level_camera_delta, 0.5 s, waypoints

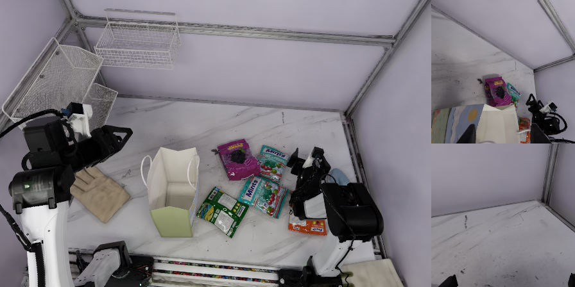R 367 832 495, 34 14 93, 94 1 -35, 93. L -230 547 377, 49 45 74, 71 -71 -3, 45. Camera 942, 1 84 55, 100 -2 0

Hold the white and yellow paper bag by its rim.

L516498461492502491499
